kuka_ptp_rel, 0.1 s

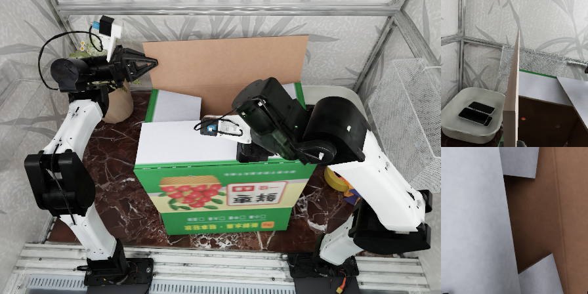R joints 63 88 128 -86 31 -40, 217 -69 434, 73 30 -62, 68 -14 72, 93. L joints 1 106 95 63 86 -63, 400 143 458, 6 -100 6, -98 -5 18, 6. Camera -143 -19 878, 56 1 -83, -3 -100 -3

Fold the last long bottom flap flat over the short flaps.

R: PTP_REL {A1 -0.05, A2 -0.06, A3 -0.08, A4 0.09, A5 -0.11, A6 -0.11}
R: GRIP(93.1)
L: PTP_REL {A1 -0.01, A2 0.19, A3 0.18, A4 0.31, A5 -0.01, A6 -0.16}
L: GRIP(2.3)
